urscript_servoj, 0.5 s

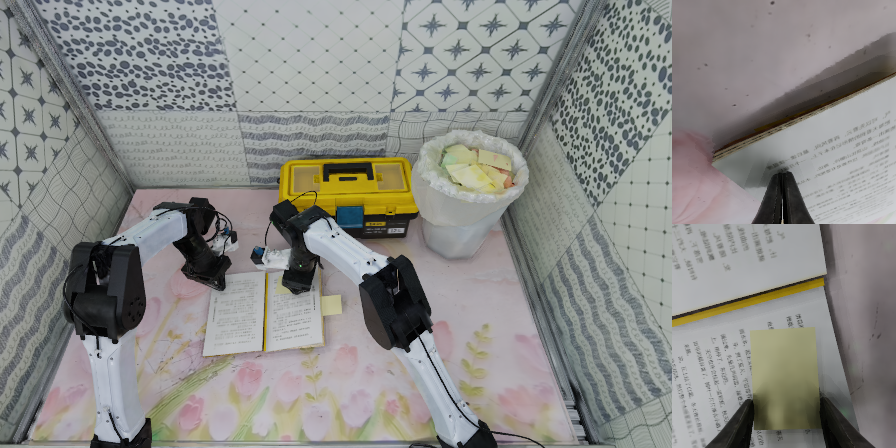R joints 38 140 126 -67 -5 -42, 392 28 43, 5 17 -98, 98 -17 2, 49. L joints -8 124 95 -65 12 14, 389 223 26, -12 -20 -97, -34 -91 23, 0. Camera -111 -64 884, 63 0 -78, 0 -100 0
servoj([0.6561, 2.4407, 2.1946, -1.1744, -0.0906, -0.7302]) # right
rq_move(113) # right
servoj([-0.1326, 2.1664, 1.6583, -1.1298, 0.2043, 0.2503]) # left
rq_move(255) # left

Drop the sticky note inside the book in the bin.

servoj([0.6220, 2.2969, 2.1974, -1.2423, -0.0334, -0.6954]) # right
rq_move(143) # right
servoj([-0.1443, 2.1954, 1.6498, -1.1170, 0.2027, 0.2465]) # left
